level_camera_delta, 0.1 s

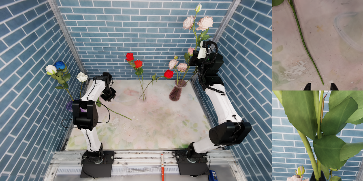R 373 369 638, -2 -8 100, 100 -6 2, 3. L -185 721 522, 11 99 12, 68 -16 71, 26. Camera 876, 1 76 65, 100 -1 0

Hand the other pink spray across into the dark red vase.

R506496504503503499497 L469527499488489508499
